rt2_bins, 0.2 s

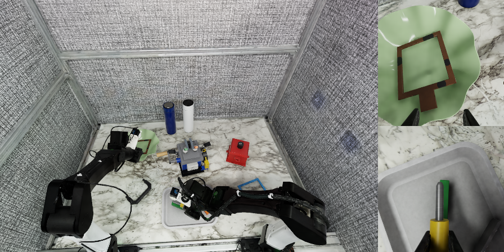R 164 10 66, 23 49 -84, 93 -38 3, 17. L 421 245 125, 62 -18 -76, -35 -94 -6, 44. Camera -124 6 885, 68 -3 -73, -5 -100 -1

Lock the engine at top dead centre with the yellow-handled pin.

0 142 115 135 128 127 100 255 127 119 128 136 135 103 133
